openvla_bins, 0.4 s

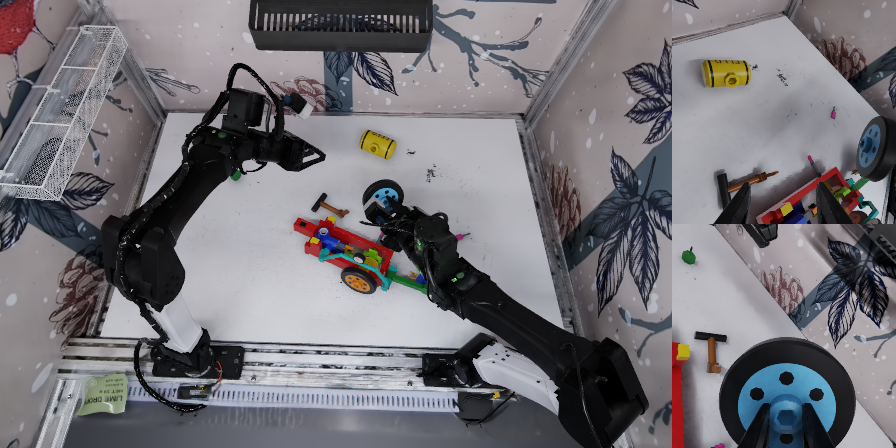R 109 -41 809, -39 -66 64, 64 -70 -33, 22. L -47 -155 834, 80 0 60, 54 43 -72, 42. Camera 908, -1 -45 -89

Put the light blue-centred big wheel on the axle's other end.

127 128 127 129 128 127 0 156 152 120 128 144 149 99
